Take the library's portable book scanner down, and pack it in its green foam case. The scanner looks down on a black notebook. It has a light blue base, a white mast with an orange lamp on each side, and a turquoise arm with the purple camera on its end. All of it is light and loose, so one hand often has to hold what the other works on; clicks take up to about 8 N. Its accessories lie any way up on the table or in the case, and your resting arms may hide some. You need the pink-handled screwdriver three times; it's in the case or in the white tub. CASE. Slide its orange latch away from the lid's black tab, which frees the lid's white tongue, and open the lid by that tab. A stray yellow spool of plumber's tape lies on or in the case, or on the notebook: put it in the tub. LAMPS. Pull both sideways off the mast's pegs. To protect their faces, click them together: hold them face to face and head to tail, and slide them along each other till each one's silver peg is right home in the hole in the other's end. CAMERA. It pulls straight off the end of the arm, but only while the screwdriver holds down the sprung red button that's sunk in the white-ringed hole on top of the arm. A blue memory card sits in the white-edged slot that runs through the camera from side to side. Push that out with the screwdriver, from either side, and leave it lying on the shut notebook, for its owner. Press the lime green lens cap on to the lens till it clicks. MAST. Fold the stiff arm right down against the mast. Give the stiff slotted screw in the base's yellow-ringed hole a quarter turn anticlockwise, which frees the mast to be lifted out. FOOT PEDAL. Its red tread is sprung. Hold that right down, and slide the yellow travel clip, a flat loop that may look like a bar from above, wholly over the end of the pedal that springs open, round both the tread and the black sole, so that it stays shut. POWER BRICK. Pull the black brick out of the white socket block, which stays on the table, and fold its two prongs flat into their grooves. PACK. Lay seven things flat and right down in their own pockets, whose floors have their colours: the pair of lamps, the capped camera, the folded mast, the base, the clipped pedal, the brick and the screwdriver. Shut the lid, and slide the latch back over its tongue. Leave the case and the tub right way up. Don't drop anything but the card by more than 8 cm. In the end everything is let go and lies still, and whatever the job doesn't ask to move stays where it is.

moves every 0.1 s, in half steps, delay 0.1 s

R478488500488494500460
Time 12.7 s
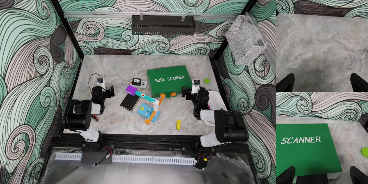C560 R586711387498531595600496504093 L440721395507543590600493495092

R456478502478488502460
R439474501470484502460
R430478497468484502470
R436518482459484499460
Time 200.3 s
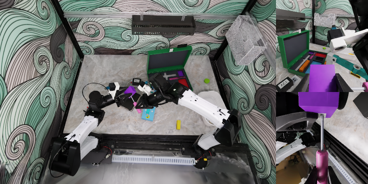C560 R495678333424564488560576526017 L486674357591497541541495409040

R509496474489492498490 L491506518496490503490
R508498476490492500490 L493506518496490501490
R504498479492492500490 L493504516498492500490
R501498486494494501490 L494502513500492500490
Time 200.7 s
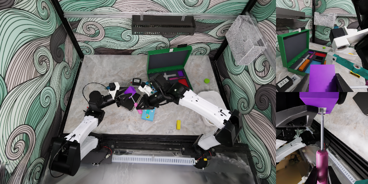C560 R497678332425565486561576525017 L486675357591498542542493409040

R500496492 L496500511500494500490
R497494496 L496500509
R494492501 L497500505
R493490503505498505490
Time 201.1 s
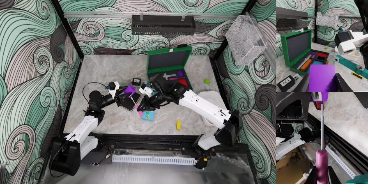C560 R498679330426565482562575522018 L486675359590498544544493411040

R493490503505498505490
R493492505505500505490
R493492505505500505490
R495492505
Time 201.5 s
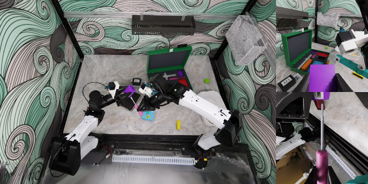C560 R497679330426565482561576523018 L485675359589498545545493411040

R496494503
hold
hold
hold
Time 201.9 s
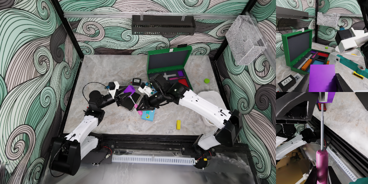C560 R497678330425564483560576524018 L485675359589498545545493411040

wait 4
R501502506
R500502512
R499502516
R499502514
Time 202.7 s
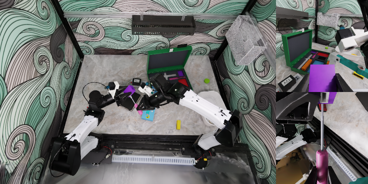C560 R497677331424563484559577525017 L485675359589498545545493411040

R498506509
R497510505
R496512503
R496510503
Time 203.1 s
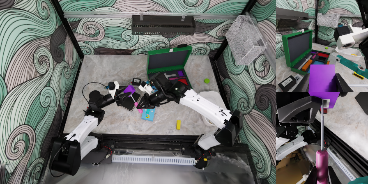C560 R497676332424563485559577525018 L485675359589498545545494411040

R500510500
R502506500
R502504500
hold
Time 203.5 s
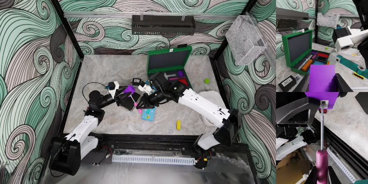C560 R497677332424563484559577525018 L485675359589498545545494411040

hold
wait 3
R498500502
R497500505
R496502509
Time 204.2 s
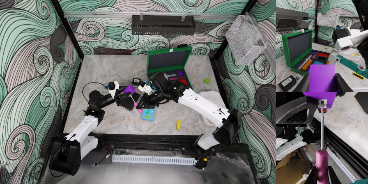C560 R497677332425564483559577525018 L485675359589498545545494411040

R496502511
R496502513
R494500513
R496500509
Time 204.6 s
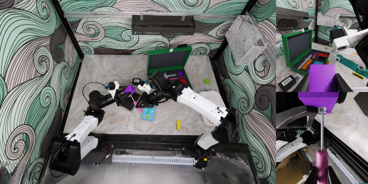C560 R496678334425564484560577524018 L485675359589498545545494411040

R499500504
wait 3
R495500505
R492500514
R487502519
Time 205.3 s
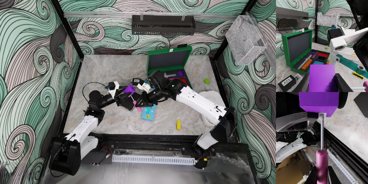C560 R495678335425564483560577524018 L485675359589498545545494411040

R488504523
R488504525
R488502525
R490500520
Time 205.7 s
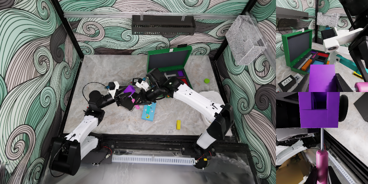C560 R493678339425564483560577524018 L485675359589498545545494411040

R491502516
R492502512
R492502512
R492502514
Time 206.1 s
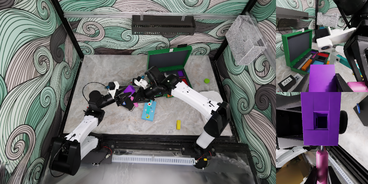C560 R491678342425564484560577524018 L485675359589498545545494411040

R492502514
R495502507
hold
hold
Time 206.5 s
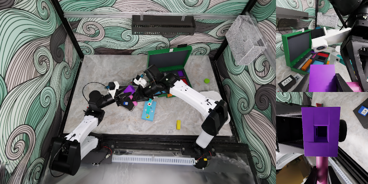C560 R490678344425564484560577524018 L485675359589498545545494411040

hold
R508500476498498498490
R516500454
R527498436
R537494426
R539490426
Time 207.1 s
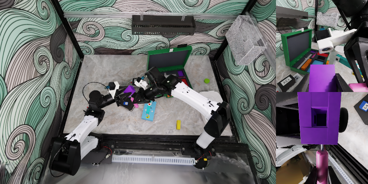C560 R493679339425564482559577524017 L485675359590499544544493411040

R536490430
R551482456505512495490
R566470482509518492490
R582462501510526488490
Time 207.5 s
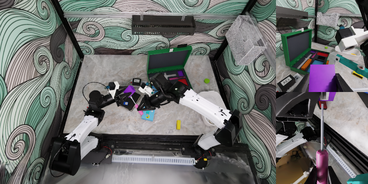C560 R499676329425564482559577525017 L485675359590499544544493411040

R570476503508524486490
R577480508507526482490
R583478507509528482490
R593470509511532482490
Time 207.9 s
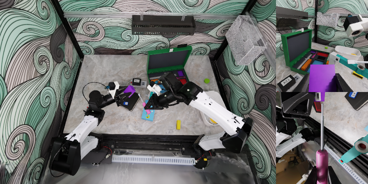C560 R508671329427568491565573522018 L485675359590498544544493411040

R578474506512526486490
R580478505509526484490
R585490509508530480490
R596494513508534478490
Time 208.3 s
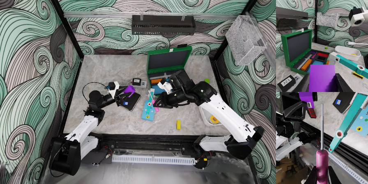C560 R520666331430572503571568517018 L485675359590498544544494411040

R602496513510536478490
R606498513510538478490
R596504513508536480490
R594516515508536478490
